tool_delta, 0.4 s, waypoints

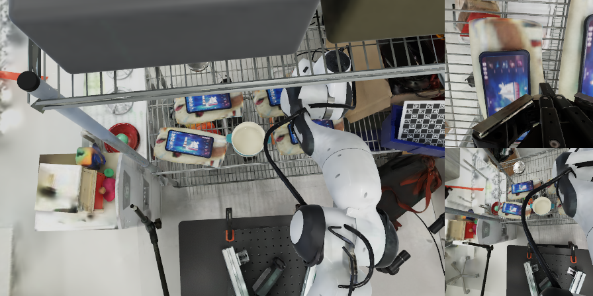R 292 1200 404, 1 100 4, 18 4 -98, 1. Camera 1311, 0 98 19, 100 0 0

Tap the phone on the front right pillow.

R509602526495498501499
